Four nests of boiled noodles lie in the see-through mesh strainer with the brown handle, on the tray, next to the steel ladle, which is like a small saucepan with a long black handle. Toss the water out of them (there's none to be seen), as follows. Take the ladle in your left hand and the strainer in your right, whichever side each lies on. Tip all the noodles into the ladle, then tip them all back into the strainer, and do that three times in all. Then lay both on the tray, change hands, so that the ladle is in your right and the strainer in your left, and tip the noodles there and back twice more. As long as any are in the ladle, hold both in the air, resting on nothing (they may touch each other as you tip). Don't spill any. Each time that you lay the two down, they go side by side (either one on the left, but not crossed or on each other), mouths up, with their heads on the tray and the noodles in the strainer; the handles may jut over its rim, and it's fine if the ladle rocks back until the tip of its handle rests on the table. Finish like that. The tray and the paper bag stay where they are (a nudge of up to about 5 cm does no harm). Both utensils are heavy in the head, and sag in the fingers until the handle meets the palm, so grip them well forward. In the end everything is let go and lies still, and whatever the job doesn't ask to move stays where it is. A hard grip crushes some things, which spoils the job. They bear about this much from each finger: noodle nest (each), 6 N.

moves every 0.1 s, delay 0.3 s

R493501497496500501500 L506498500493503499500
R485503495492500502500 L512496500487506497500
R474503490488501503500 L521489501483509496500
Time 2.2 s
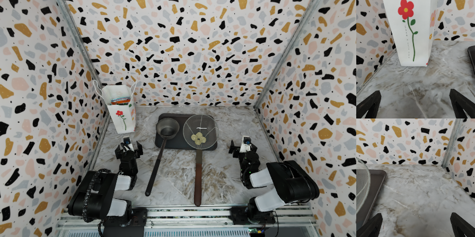C550 R595695373515518597599492487093 L431695368466522591594511532093

R467506488486502504500 L529489500479510495500
R466512486484504504500 L535502496474511496500
R469518484483506503500 L535512491472509497500
R479517486485508502500 L526514489475507498500
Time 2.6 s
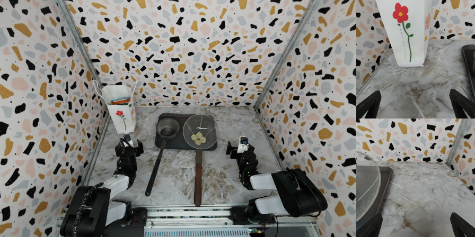C550 R587694371511524597599493491093 L434690369472529591596510526093

R479513486487509501500 L525510489478505498500
R477508486489509502500 L526506491480505498500
R477504487491508502500 L524503493483504498500
R477505486491508502500 L526504494484504497500
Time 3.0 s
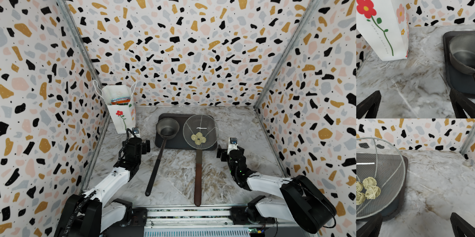C550 R575698367507536593600494495093 L445689369483547587598511513093

R476508485491508501500 L526505493484504497500
R475509485491508500500 L527504494485504497500
R473507484491508500500 L529502495486504497500
R473506484492508500500 L529502495487504498500
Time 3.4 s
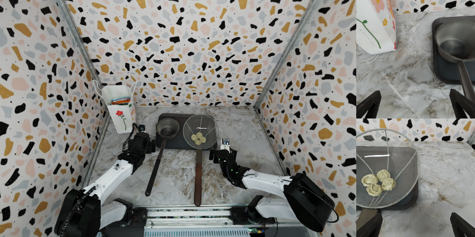C550 R562699363507546589600497494093 L455689368490563577599511504093

R474504484493508500500 L529502495487503498500
R488504489495507499500 L519501495491502498500
R494504491496507498500 L516501495491501498500
R494503492496507498500 L514500495491501499500
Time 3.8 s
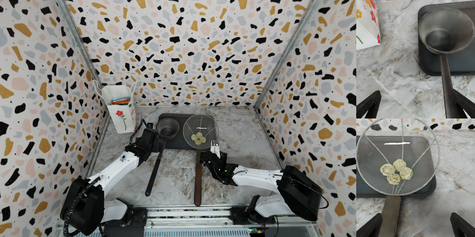C550 R549701358506554584600498494093 L465691368496573568600508496093

R489501492496506498500 L517499498491502499500
R489499493497505498500 L516499498492502499500
R494500494498505497500 L512500496493501499500
R500500495499504496500 L507499496495501499500
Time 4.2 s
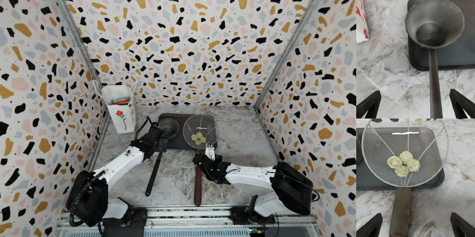C550 R543702355507559580600499492093 L471691367499579562600506493093

R501500496498504496500 L507499497495501499500
R500499497498504497500 L508498498494502499500
R497498498498503498500 L510498499493502499500
R496499496497502498500 L510498498492503499500
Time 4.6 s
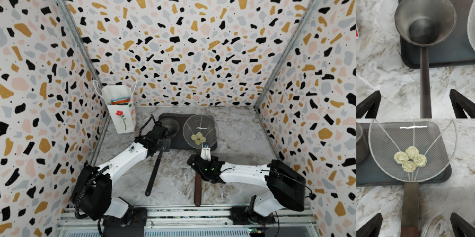C550 R539703353508562578600500490093 L475692366502582557599505490093

R497501495497502497500 L509499497492503499500
R498501496497502497500 L506499496493502499500
R500502497498501497500 L503499496495501500500
R503502497498501497500 L500499497497500500500
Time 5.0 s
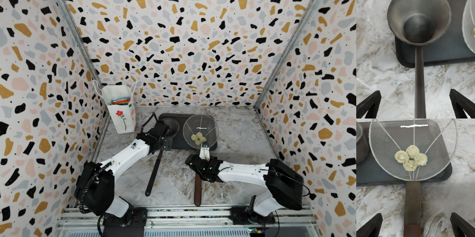C550 R537702353509563577599500489093 L478692367505585552599502487093

R503501498 L500498498
R503501498 L500498499
R502500498 L500498499
R501500499 L499498500
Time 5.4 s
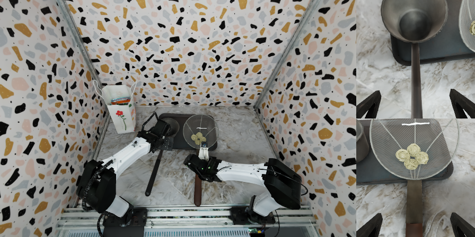C550 R536702352509565576599500488093 L479692366506587549599501486093

hold
hold
hold
hold
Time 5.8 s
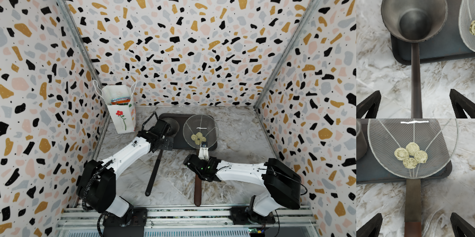C550 R536703352510565575599498488093 L479692366506587548599501486093

hold
hold
R499509507 L502510508
R498519514 L503521515
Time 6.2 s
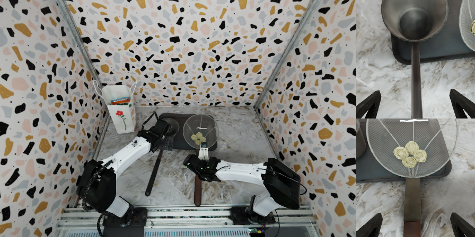C550 R537703352511566575599497488093 L479692366506588548599501486093

R498528518 L505531520
R499530518 L504532520
R500527514 L502527517
R499524509 L500524511
R499521505 L500521508503501500500
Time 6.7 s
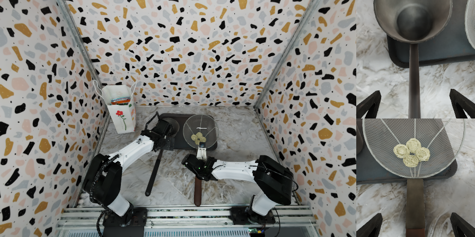C550 R535708355512565575599497487093 L480698369505589546599501486093

R501519503 L499520505
R503518502 L498518504
R503514501 L498514502
R503514500 L497513501
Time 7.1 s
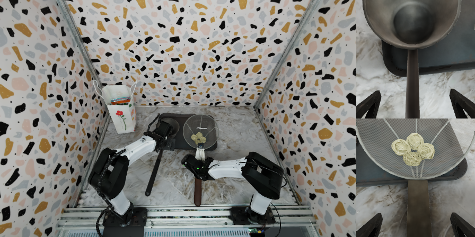C550 R534715358512564576599497487093 L481705372506588547599501487093

R504514499 L497513501
R505516499 L496515500
R505517498499498500500 L496516499
R505514499 L496514499
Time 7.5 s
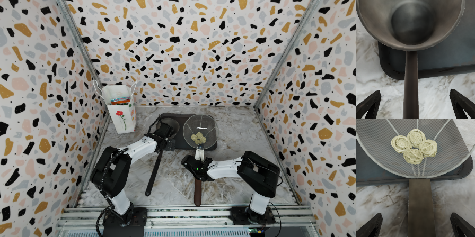C550 R534718358511564576599498487093 L482708373506588548599500487093

R504510499 L496510499
R504506499 L496508499
R504506499 L496507499
R505506498 L495507498
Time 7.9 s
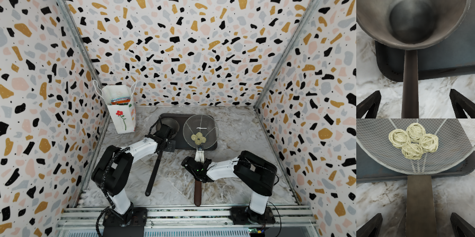C550 R534721358511564576599498487093 L482710373506588548599500487093

R505506498 L495507498
R505506499 L495506498
R502503500 L497503500
hold
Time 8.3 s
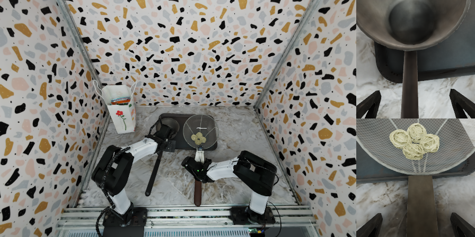C550 R534721358510564577599499488093 L482711373506588548599500487093

hold
hold
hold
hold
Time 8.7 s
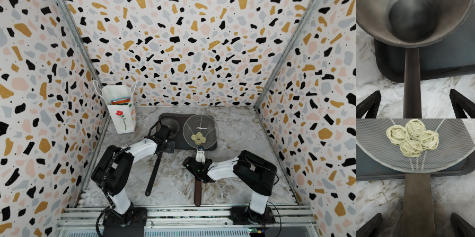C550 R535722358510564576599498488093 L481712373506587548599501486093

R501500500500501499460 L499501499499500500460
R501500500500501499460 L499501499499500500460
R500500500500501499460 L499501499499500500460
R500500500500501499460 L500501499500500500460
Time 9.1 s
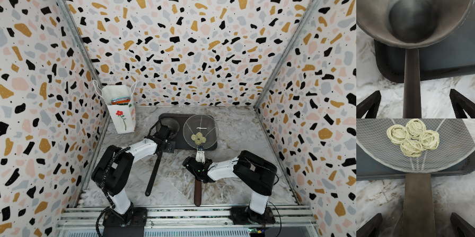C550 R535722358510565576599498489093 L481712373506587548599501486093

R500499500500500500460 L500500499499500500460
R499499500500500500464 L500500499499500500476
R499499500500500500464 L501500499499500500483
R499499500500500500464 L501500499499500500483
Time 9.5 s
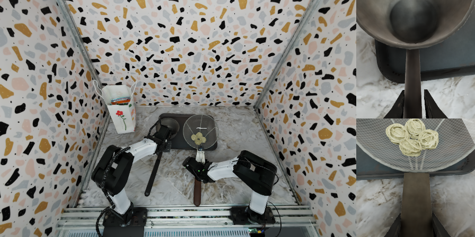C550 R535722358510565576599498489037 L481712373506587548599501486021

L501500499499500500483
R500492501 L500493499
R501485500 L500486499
R502475500 L499475499
R502465500 L498466500
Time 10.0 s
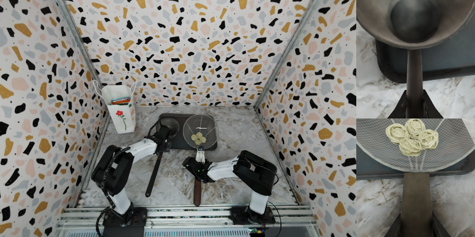C550 R535722358511565575599497489037 L481712373505587548599501486018

R501460502502501503490 L498461501
R497456507505501504490 L498457502504500498490
R495461510507502505490 L499461505506500497490
R494467512508502506490 L501464509508500497490
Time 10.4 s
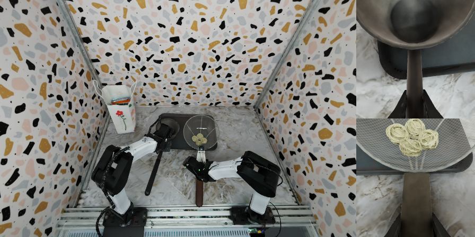C550 R537721356512568572599493490037 L480710372504590544599503486018

R495472512509502506490 L504466513510500496490
R494474512509502506490 L505467515510500496490
R493473513509502507490 L505468515511500495490
R493473513510502507490 L505468515511500495490
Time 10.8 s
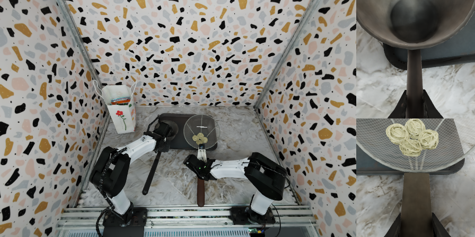C550 R538717355513570570599491491037 L478708369502592539599504485018

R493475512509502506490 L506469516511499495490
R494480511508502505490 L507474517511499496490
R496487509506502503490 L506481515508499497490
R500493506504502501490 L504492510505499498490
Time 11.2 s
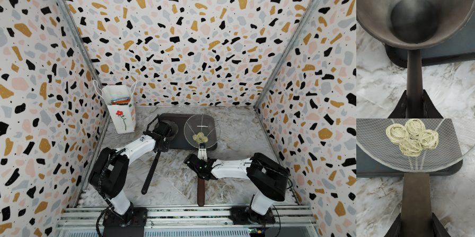C550 R538714355512569571599494490037 L478706369503592540599503485018

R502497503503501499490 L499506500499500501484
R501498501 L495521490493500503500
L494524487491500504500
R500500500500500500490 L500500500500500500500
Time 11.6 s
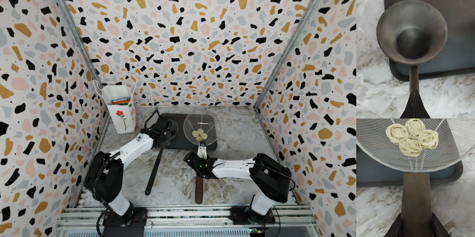C550 R536711358510566574599498489037 L481695376508584553599499486000

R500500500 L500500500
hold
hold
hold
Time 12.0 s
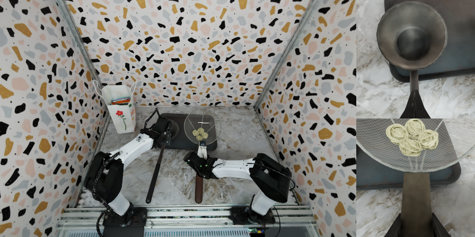C550 R536710358511565576599498488037 L481695376508584554599499486000

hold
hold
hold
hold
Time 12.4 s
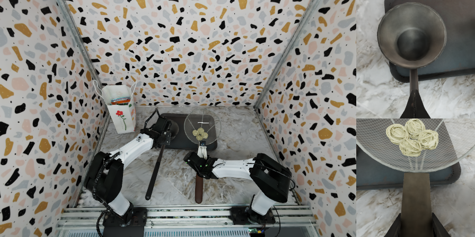C550 R536710358511565576599498488037 L481694376509584554599499486000

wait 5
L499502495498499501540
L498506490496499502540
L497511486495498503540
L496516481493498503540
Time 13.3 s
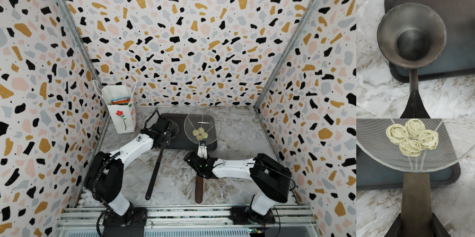C550 R536710358511565576599498488037 L481695376509584554599499486008

L496519482494498503540
L498519484495498502526
L499519488497499501510
L501518493
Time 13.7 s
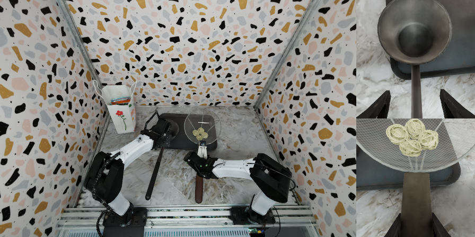C550 R536710358511565576599498488037 L480698374506585552599501488075

L503517498
L504515500
L505514502
L504515501
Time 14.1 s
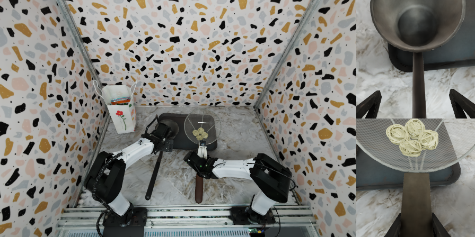C550 R536710358511565576599498488037 L478704370504588548599502488092

L504516500
L503518499
L503519499
L503520499497500501500
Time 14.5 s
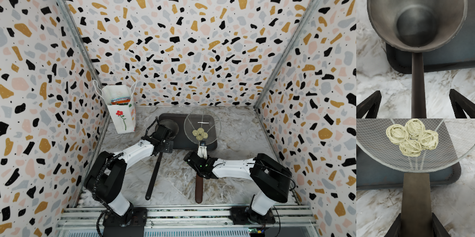C550 R536710358510565575599498488037 L479706370505586550599501488092

L503517499
L502514498
L502511498
L502511497
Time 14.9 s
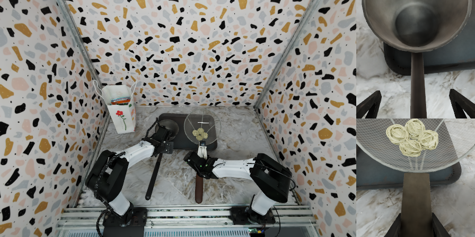C550 R536710358510565575599498488037 L479709371505586551599501488092

L502511497497500501500
L502511497497500501500
L501510497497500501500
L501506498
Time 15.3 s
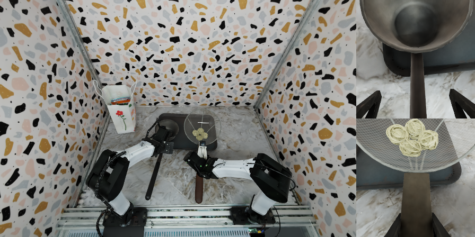C550 R536710358510565575599498488037 L479709371505586551599501488092

L500502499
hold
hold
L500500499500500500460
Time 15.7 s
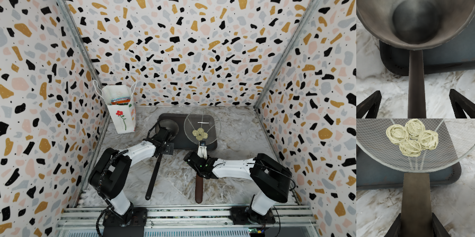C550 R536710358510565575599498488037 L479712370505587549599501488092

L500500499500500500460
L500500499500500500460
L500500499500500500460
L500500499500500500460
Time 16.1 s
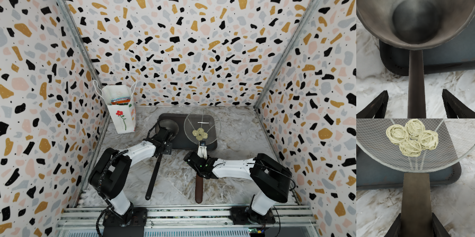C550 R536710358510565575599498488037 L479712370505587549599501489063

L500500500500500500477
L499500500500500500483
L500500500500500500483
L500500500500500500483
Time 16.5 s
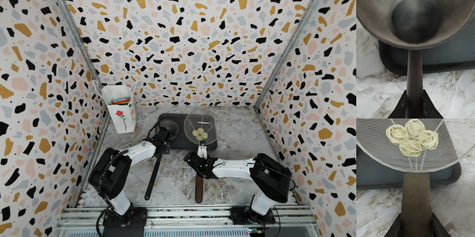C550 R536710358510565575599498488037 L480712370505587549599501488018

L497495500
L494490500
L490483500
L487475499
L485471499
L486468502
L493470506503500499490
L495473509505499499490
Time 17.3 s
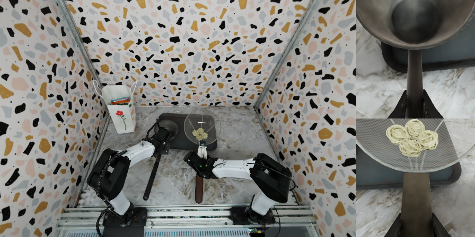C550 R536710358510565575599498488037 L478711369505588547599501488018

L497474511506499499490
L497475512506499498490
L497475512506499498490
L497475512506498498490
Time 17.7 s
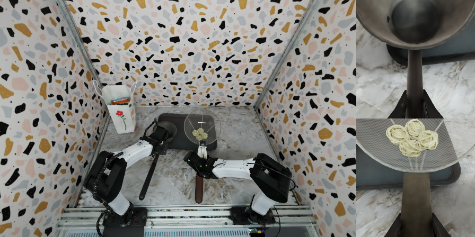C550 R536710358510565575599498488037 L476710367504590543599502487018

L498477512507498498490
L501480513508498498490
L504485513508499498490
L506488512507500498490
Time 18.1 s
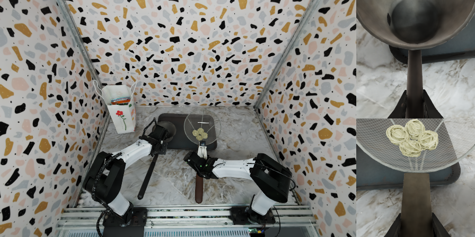C550 R536710358510565575599498488037 L474708366504591542599502487018

L506492510505500498490
L506493509505500498490
L505494508504500498490
L504496506503500499490
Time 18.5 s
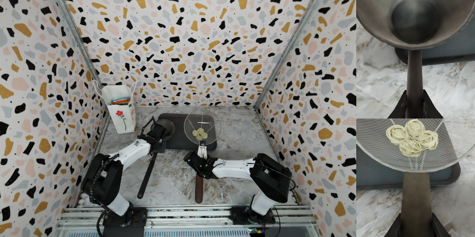C550 R536710358510565575599498488037 L474705367503589545599502488018

L502498503
hold
hold
hold
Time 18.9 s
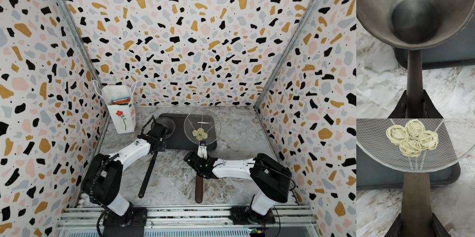C550 R536710358510565575599498488037 L474704369504588548599502489018

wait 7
R510495503498495498490 L497499506500504500490
R520489507496489497490 L494497513500507501490
R529484513495485496490 L494494523500511501490
R530483517494482496490 L495492531500512500490
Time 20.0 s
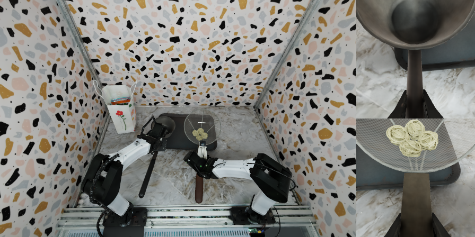C550 R536710358510565575599498488037 L474703370504587548599502489018

R515490514495483497490 L499498524498512500490
R509491514494480497490 L502505518496513501490
R508490515493479497490 L503508515494514501490
R505489515493480498490 L504509514494513501490
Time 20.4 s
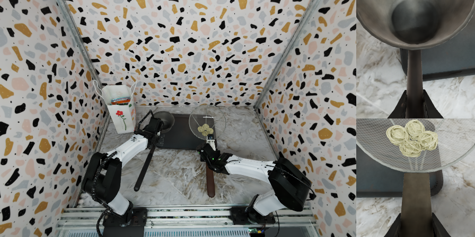C550 R548703364507567573600495495037 L471698378506585552599502485018

R506480520494480499490 L503507512495513500490
R502470523496478500490 L502506508495513500490
R496471520498479502490 L503508504495513500490
R497466520499479501490 L504509500495513500490
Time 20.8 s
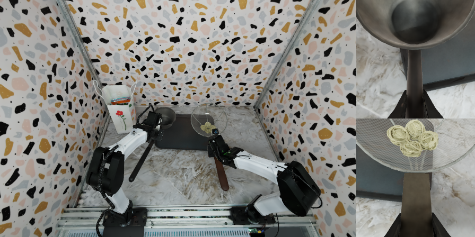C550 R557701368503573568599488508037 L471697385509585552597504476018

R496465520498478500490 L506510497495514500490
R494468518497479501490 L506511495495513499490
R496466521498480501490 L507509496495513499490
R496469520496479500490 L508509495496513498490
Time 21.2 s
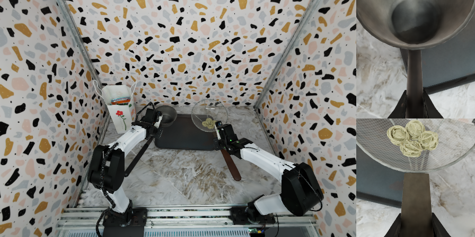C550 R562693375498577564597485521037 L470695387512585551595506468018

R495476518495480500490 L508508495496512498490
R495475519495479499490 L510508495496513498490
R495473519495478499490 L511507494496514498490
R493477518495480500490 L511507494495513498490
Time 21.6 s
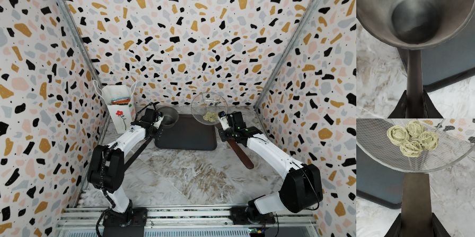C550 R566682380493578562593482532037 L470696387514586550592508461018

R492475520496479500490 L513505495496513498490
R491475520496478498490 L516503497496514498490
R488483516496481500490 L515505497496512497490
R486483517497481499490 L519505497495514497490
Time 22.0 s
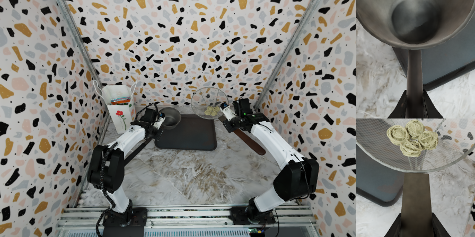C550 R572671388492581558586476546037 L472695386517586548588509453018

R485482517497480498490 L522505496495515497490
R484482524498478496490 L527504495495517497490
R483485526499478496490 L530503494495518497490
R483495517498482499490 L527505492494516497490
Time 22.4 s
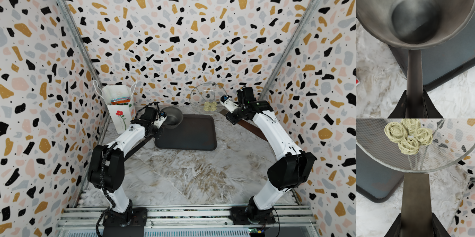C550 R574662394492583555577470557037 L473693387519586548584511447018

R482502514498484498490 L526505491494515497490
R481506512498486498490 L524506490494514497490
R480504516500487499490 L524507489493513497490
R481503516501489500490 L522507490493512497490
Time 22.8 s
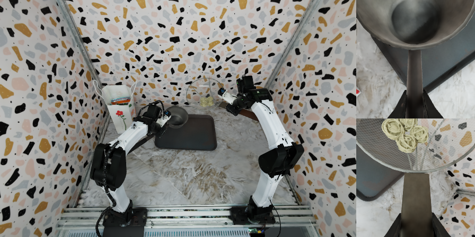C550 R573655401492583555564462567037 L478691388523586546577512438018

R480503514501489501490 L520508491493511496490
R479503513502489501490 L518508491494511496490
R479502514502489501490 L517508491494511496490
R479503515502489501490 L517508492494511496490
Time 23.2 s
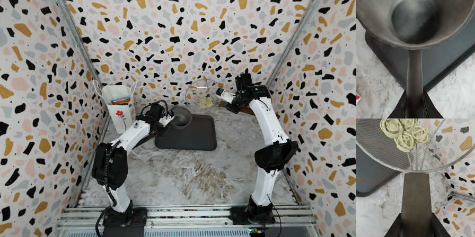C550 R574655404495584554555458572037 L482689387525586544573513432018

R479502517502489501490 L518507492493512496490
R479504513501491503490 L517508493493510496490
R480505509500492505490 L516509492493509496490
R480507506499494506490 L514511491493507496490
